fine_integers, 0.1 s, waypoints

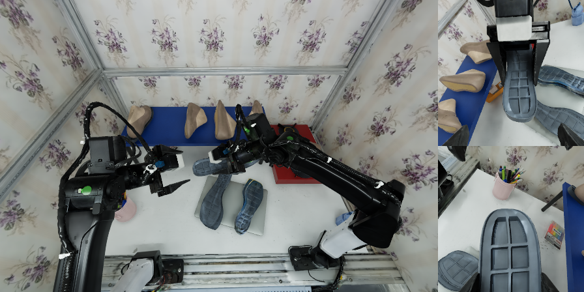R 250 68 308, 6 85 -53, 91 17 37, 53. L 209 163 368, 41 -82 -40, -87 -21 -45, 82. Camera -74 83 789, 64 -6 -76, -8 -100 1
25017,6821,30797,-13363,-19821,-11452,5282,20876,16317,36843,16506,-17319,14890,8171

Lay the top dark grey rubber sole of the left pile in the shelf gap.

24651,7067,32951,-12583,-19745,-12102,1164,20937,16337,36185,16877,-17197,14605,8058
